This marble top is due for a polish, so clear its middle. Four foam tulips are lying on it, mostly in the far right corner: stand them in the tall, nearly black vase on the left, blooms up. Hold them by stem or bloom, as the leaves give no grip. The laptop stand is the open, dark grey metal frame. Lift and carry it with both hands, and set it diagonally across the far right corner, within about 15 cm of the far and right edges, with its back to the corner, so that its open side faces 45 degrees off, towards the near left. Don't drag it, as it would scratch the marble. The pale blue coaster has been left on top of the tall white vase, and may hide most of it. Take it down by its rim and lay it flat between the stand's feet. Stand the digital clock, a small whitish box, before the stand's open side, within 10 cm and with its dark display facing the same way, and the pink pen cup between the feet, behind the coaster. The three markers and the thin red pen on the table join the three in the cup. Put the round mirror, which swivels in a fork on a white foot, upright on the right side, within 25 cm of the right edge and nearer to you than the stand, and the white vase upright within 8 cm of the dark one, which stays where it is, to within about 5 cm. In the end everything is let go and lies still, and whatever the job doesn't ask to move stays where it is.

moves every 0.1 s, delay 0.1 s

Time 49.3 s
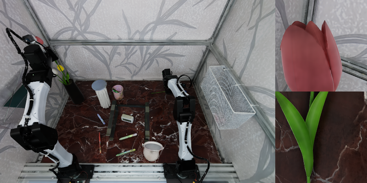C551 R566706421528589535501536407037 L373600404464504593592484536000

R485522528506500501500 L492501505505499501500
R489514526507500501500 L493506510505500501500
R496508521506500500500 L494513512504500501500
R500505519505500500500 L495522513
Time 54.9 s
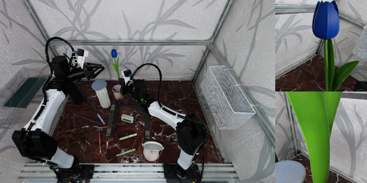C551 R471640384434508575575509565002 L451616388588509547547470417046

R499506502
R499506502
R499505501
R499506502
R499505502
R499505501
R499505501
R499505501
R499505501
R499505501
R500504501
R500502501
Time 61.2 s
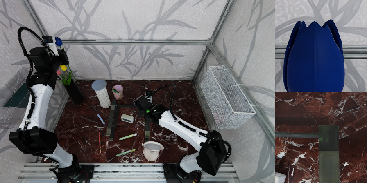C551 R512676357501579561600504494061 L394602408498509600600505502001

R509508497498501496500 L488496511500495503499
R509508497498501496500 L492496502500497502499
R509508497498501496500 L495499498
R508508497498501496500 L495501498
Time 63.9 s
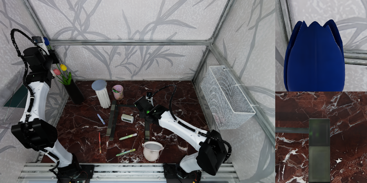C551 R514678356504580560600500494061 L374605411480506598598509520001

L489543510498492500500
L484542507498485501500
L486545505499476503499
L491548504499470505499
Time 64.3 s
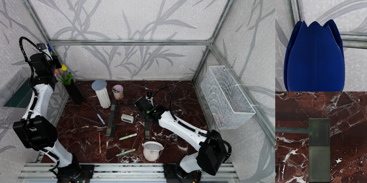C551 R514678356504580560600500494061 L370618412471509595595510528001

L503555507500475505499
L507560508500481506499
L506562504501489506500
L506561502502496506500
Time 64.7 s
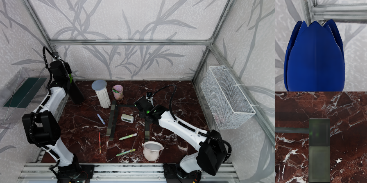C551 R514678356504580560600500494061 L373633414452509587587516546001

L505566499499500504500
L506576501493502503500
L507558500495502502500
L507537499498502502500
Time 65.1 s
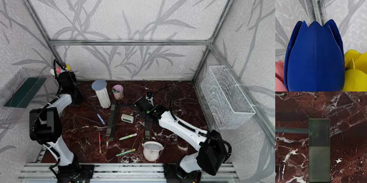C551 R514678356504580560600500494061 L373653413449509586585521548001

L507519499501502501515
L507514500500502500515
L507513500499502500522
L507515500498502499511
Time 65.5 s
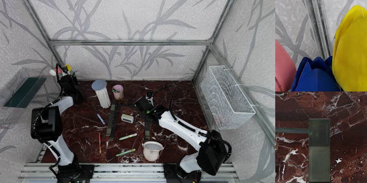C551 R514678356504580560600500494061 L374656413449508586585522548015

L507515500498502499506
L506516500
L506516500
L506515500
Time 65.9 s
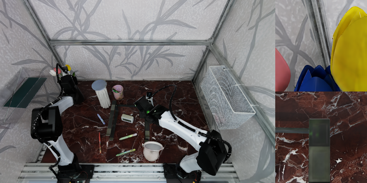C551 R514678356504580560600500494061 L374656413449508586585522548026

L505514500
L503509501
L505507495499500500500
L508505489499499500500
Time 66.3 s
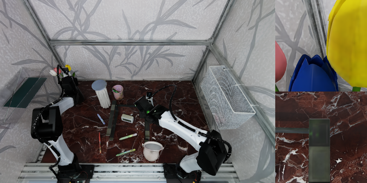C551 R514678356504580560600500494061 L374658412449509586585522548026

L516504474
L523499462498499499500
L532495450497501497500
L534495445496501496500
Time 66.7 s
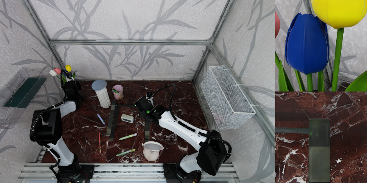C551 R514678356504580560600500494061 L381664405451513586586524545026

L537499438493502494509
L540506435490504492509
L541514432487504491512
L539519430485504491507
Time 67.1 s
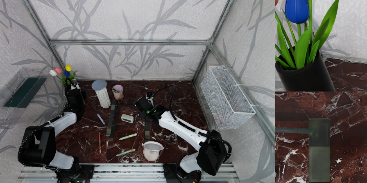C551 R514678356504580560600500494061 L396665387459521589591522536036

L537523429484503491510
L535526427483502491507
L533526427484500491511
L531527427484499492507
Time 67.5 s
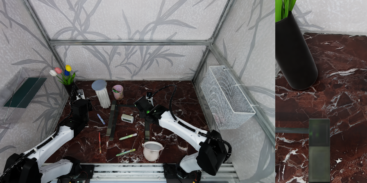C551 R514678356504580560600500494061 L411668370471533590595517525048

L528527427484499492510
L525527428485498492506
L525524429486498492505
L526518432487498491500
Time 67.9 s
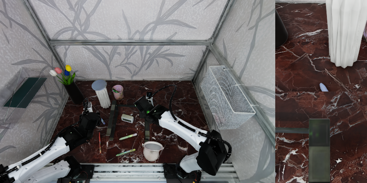C551 R514678356504580560600500494061 L431675346489549586599507509061

L529511436489500492500
L531510439489501493500
L530512449490504498500
L528511459492506501500
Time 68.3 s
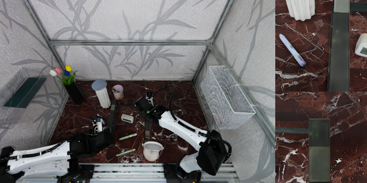C551 R514678356504580560600500494061 L450681325507562578600497494062

L511509483497503503500
L498508501500501505500
L490503508501499504500
L488502507502499506500
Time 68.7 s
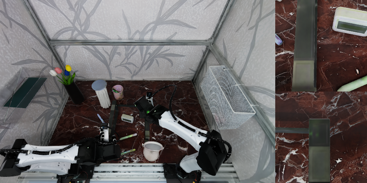C551 R514678356504580560600500494061 L458686319512566575599496488062

L489499503501499506500
L489498502501499505500
L488498502501499506500
L488498502501499506500
